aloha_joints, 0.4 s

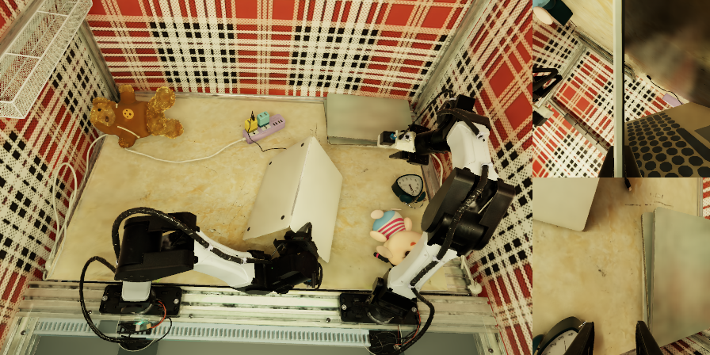R joints -21 103 89 -60 -30 -109, 401 -366 173, 41 39 -83, 91 -6 42, 34. L joints -85 109 51 27 -56 115, 177 -114 118, 86 -42 -30, 18 78 -60, 5. Camera -161 3 892, 53 -1 -85, 3 -100 3
[-1.479, 1.894, 0.894, 0.470, -0.982, 2.013, 0.05, -0.366, 1.794, 1.547, -1.040, -0.528, -1.900, 0.36]

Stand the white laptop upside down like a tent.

[-1.477, 1.896, 0.894, 0.442, -0.974, 2.008, 0.46, -0.366, 1.794, 1.547, -1.040, -0.528, -1.900, 0.36]
